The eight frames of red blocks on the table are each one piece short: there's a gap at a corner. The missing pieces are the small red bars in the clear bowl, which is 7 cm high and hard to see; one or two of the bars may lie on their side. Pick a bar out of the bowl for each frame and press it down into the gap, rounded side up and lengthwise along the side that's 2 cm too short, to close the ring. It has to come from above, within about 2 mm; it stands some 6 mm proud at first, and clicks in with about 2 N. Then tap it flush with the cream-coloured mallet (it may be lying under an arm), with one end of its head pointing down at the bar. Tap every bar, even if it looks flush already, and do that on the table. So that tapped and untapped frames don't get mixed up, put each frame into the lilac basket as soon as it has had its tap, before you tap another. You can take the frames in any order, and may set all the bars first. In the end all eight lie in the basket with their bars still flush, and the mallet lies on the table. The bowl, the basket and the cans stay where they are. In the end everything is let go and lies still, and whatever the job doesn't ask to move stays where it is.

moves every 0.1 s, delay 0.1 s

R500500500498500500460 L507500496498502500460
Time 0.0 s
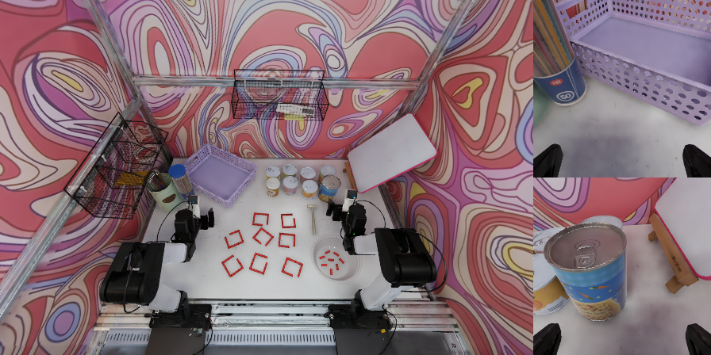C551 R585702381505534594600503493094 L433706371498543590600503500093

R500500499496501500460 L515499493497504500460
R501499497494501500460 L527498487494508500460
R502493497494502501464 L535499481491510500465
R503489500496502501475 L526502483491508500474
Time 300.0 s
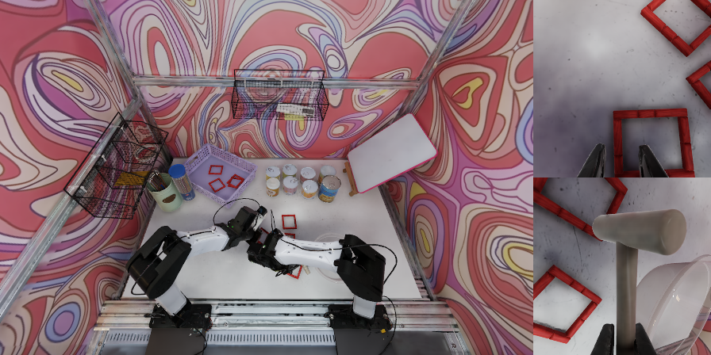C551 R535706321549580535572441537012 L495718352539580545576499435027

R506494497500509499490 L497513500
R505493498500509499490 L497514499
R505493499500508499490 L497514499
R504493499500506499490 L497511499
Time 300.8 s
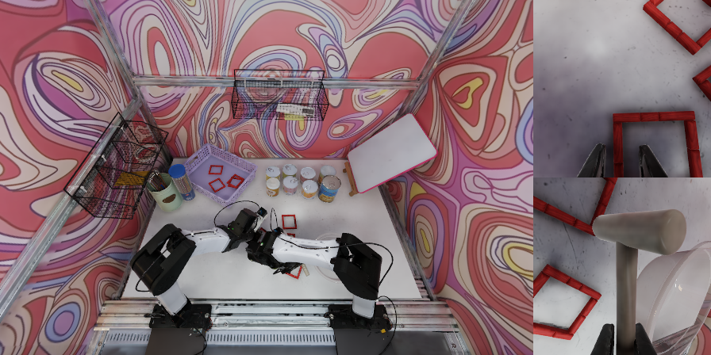C551 R536706320552580530575441530012 L495720352540580546577499436027

R504497499 L497506498
R502498499 L498504499
hold
hold
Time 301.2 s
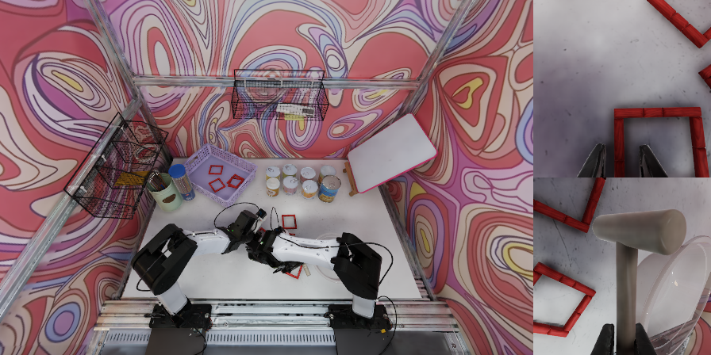C551 R537704320554579529575440528012 L494722352538580547577500437027

hold
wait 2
L500503500
L500505500
L500504500
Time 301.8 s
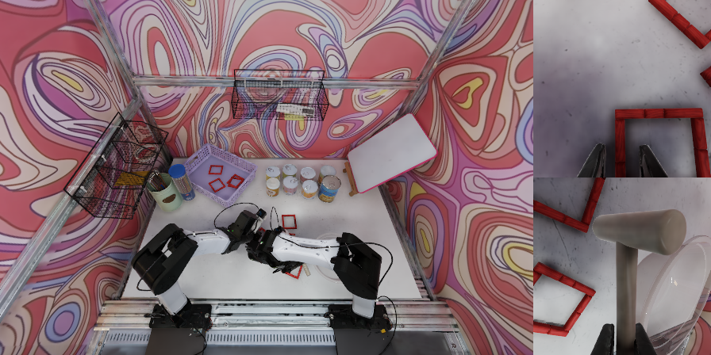C551 R537704320554579529575440528012 L494722352538580547578500437027

hold
L500500500500500500473
L500500500500500500473
L500500500499500500490
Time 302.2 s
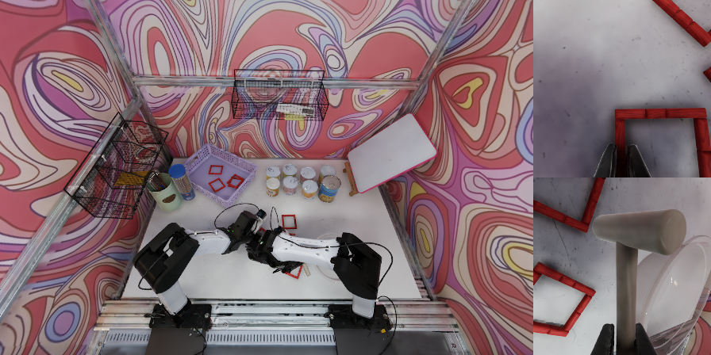C551 R537704320554579529575440528012 L494723352538580547578500437008

L500500500499500500494
L500500500499500500494
L500500499499500500494
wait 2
L500491500
L500483500
L498468502
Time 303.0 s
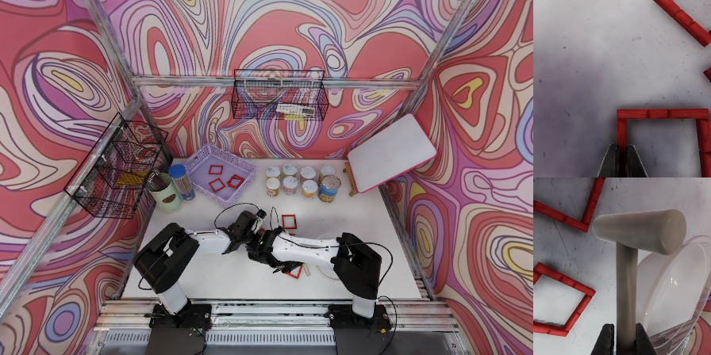C551 R537704320554579529575440528012 L494723352538580546578500437007

L498454505
L500453507503501499494
L495456514
L487463517
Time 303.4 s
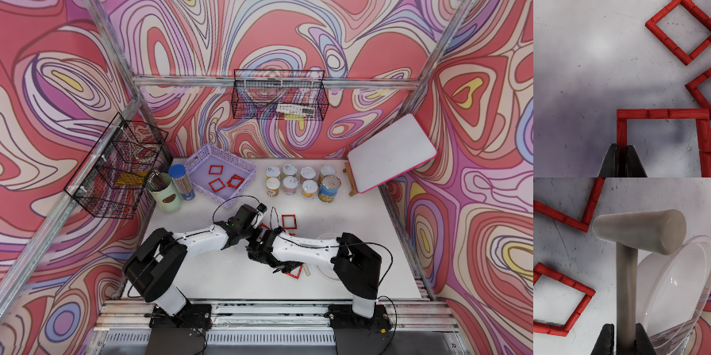C551 R537704320554579529575440528012 L495713354538580547578500437007

L483463522
L483461527501500500494
L484463529501500499494
L483467529501499499494
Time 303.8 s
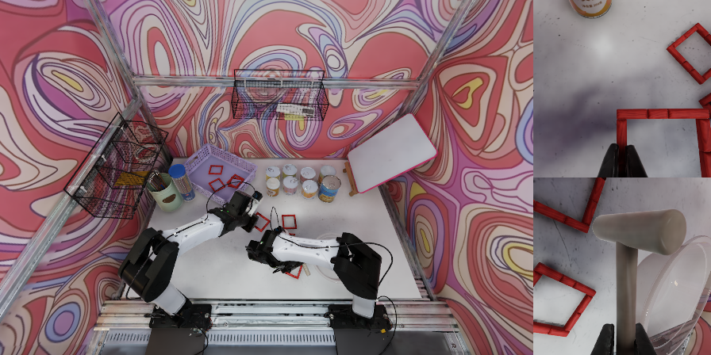C551 R537704320553579529575440528012 L489703362535580548580500440007

L481474531500498500494
L481480531499497501494
L481484532498496501494
L480484533499495500494
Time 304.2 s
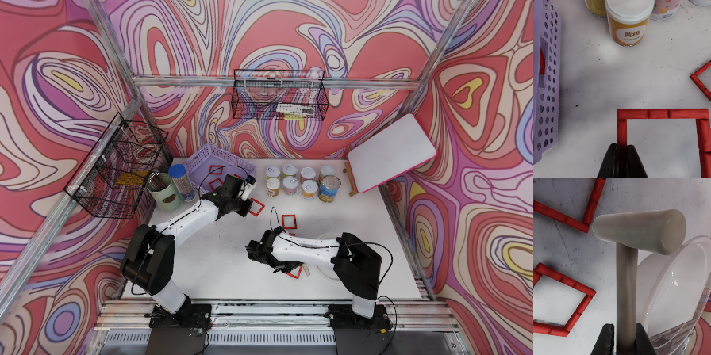C551 R536704320553579529575440528012 L483695374533580551584500445007

L480483534499495500494
L480483535500495500494
L480484536500495500494
L480486536500495500494
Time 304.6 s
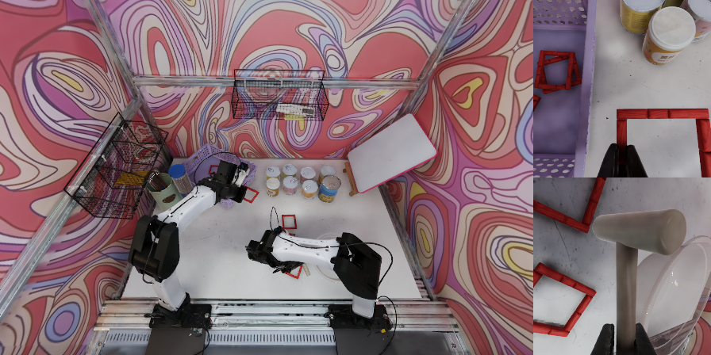C551 R536704320553579529575440528012 L476691386529580553588500453007

L479487536499494500494
R500502500 L478489536499494500494
R500504501 L478491536499493500494
R500506500 L478493536499493500494
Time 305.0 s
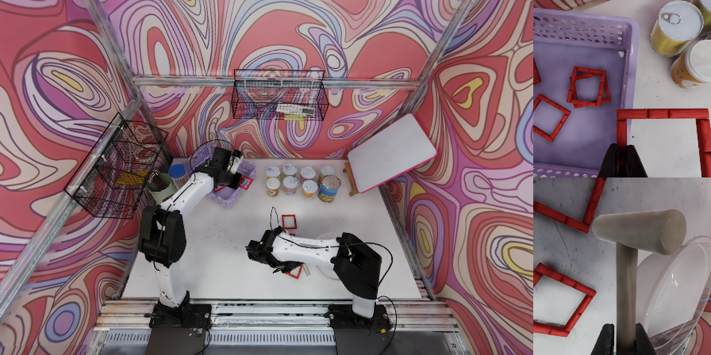C551 R536705320553580529575440528012 L470687399524580555592500460007

R501508500 L478498536499491500494
R502510500 L477502536499489500494
R503512499 L476506536499488500494
R504513498 L477516531500490501494
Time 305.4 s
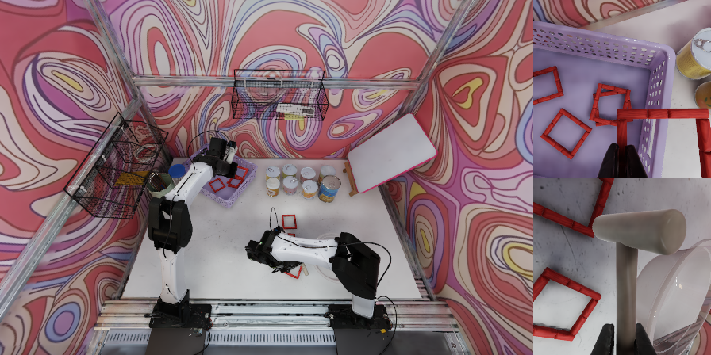C551 R535706321552580529576441528012 L464687412520580557595499468007

R505513498 L479525527500492501494
R504512499 L482530523500493501494
R504511499 L487533521502495500494
R504510499 L491530518504497500494
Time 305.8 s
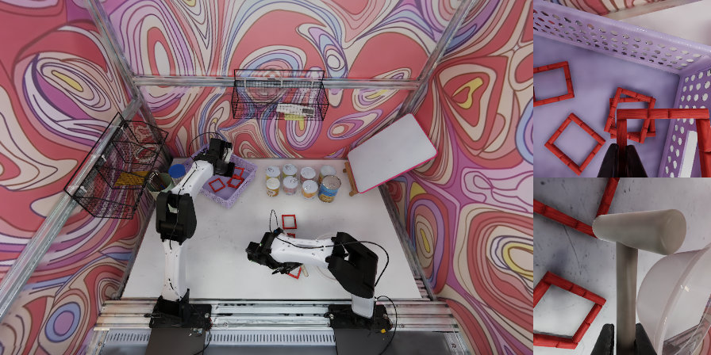C551 R535709321552580529575440528012 L459698418515583554597499476007

R505509498 L493525515506498500494
R505507498 L495517512505499500494
R505506498 L496516510505499500494
R505506498 L496515509504499500494
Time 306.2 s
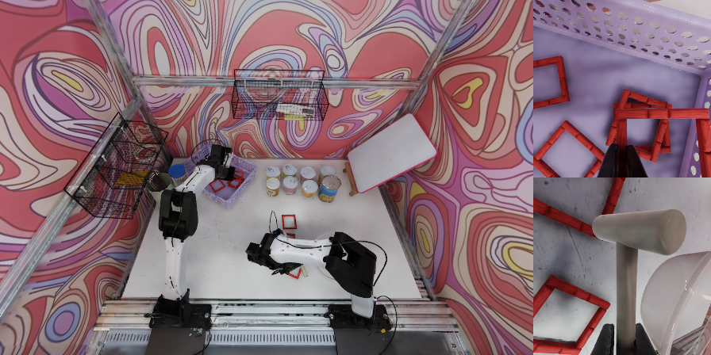C551 R535711321552580529576441528012 L458707420514582555597499477007

R506506498 L495516507503499500494
R506506498 L495515507503499500494
R506506498 L495513506
R506505498 L495512506
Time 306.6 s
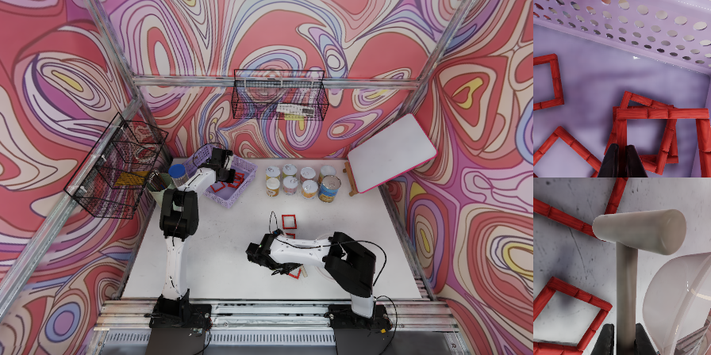C551 R535712321552580530576441528012 L458711421514581556597499477007

R506505498 L495511506
R506505497 L495511505
R506505497 L495512504
R505504498 L495510504
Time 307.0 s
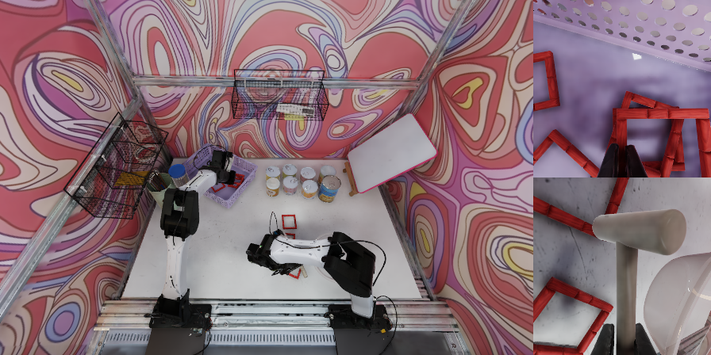C551 R535712321552580529575440528012 L458714421514581557597499477007

R504503499 L495506504
R504502499 L495504504
R503501499 L495503504
L495503503
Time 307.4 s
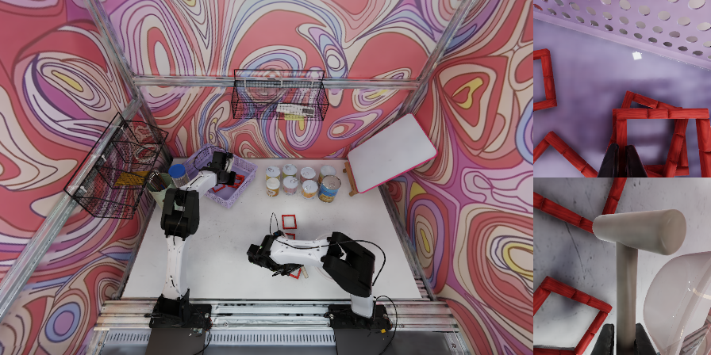C551 R536713320553580529575440528012 L458715421514581557597499477007

L495503503
L495503502
L497503501
hold
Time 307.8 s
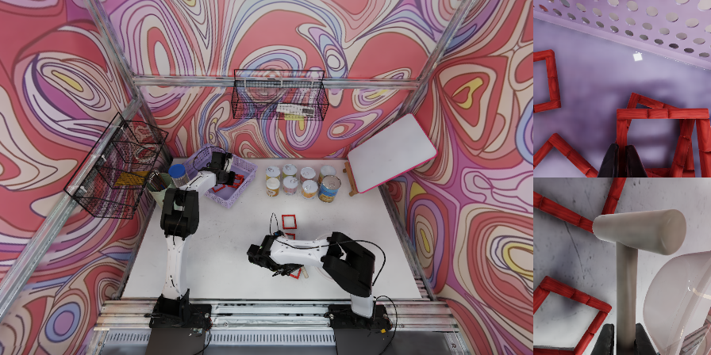C551 R536713320553580529575440528012 L456716422514580558597499478007

hold
hold
hold
R501501501 L501500500500500500516
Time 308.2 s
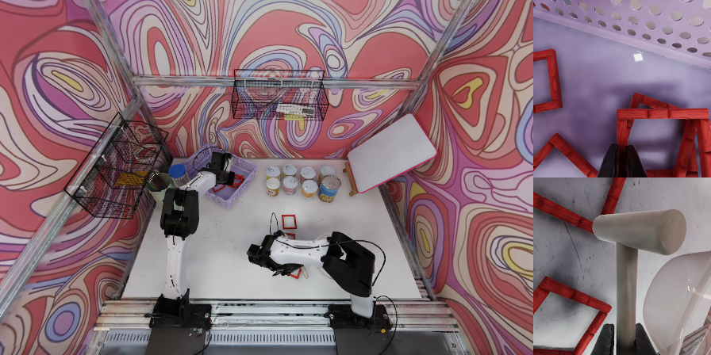C551 R536713320553580529575440528012 L456716422514580558598499478007

R501502503 L501500500500500500516
R501502503 L501496500500500500513
R500503502 L501493499
R499503501 L502486498
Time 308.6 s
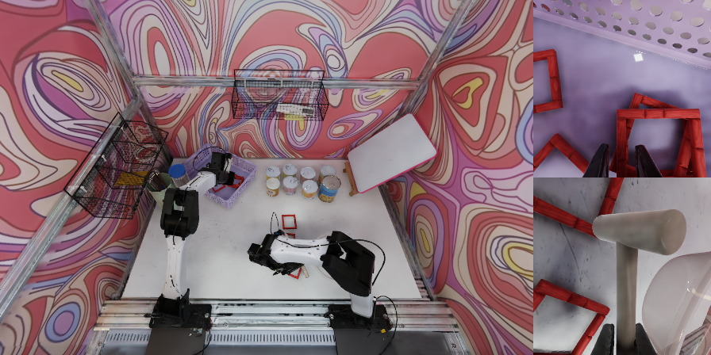C551 R537713321554579528575440528012 L456716422514580558598500478021

R499503501 L503480497
R499503501 L506470494
R498502501 L508458493501499500500
R498503501 L513446487502498499506
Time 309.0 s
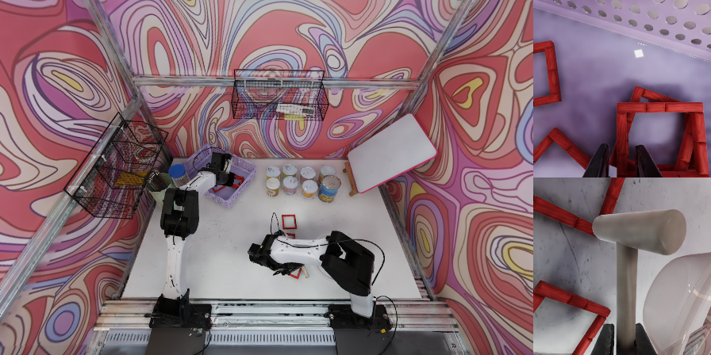C551 R537714321554579528575440528012 L456717421513582556598500478021

R498503501 L520435482504498499506
R498502501 L519439485505499499500
R499502501 L520446479504499499500
R499502501 L519459472
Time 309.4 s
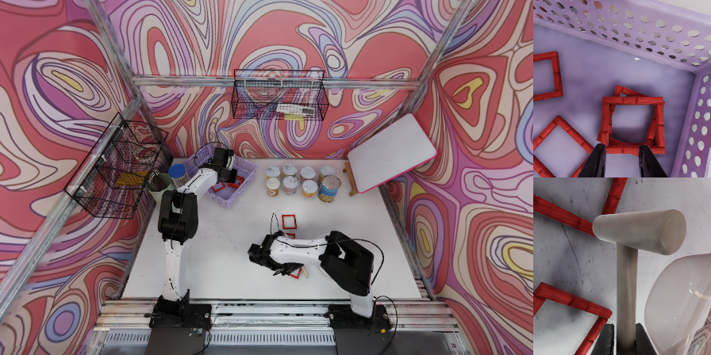C551 R537715321554579528575440528012 L461705418512581558598500479027

R499502501 L514471473
R498502501 L517470470500497499500
R499502501 L521467468502497499500
L517469471502497499500
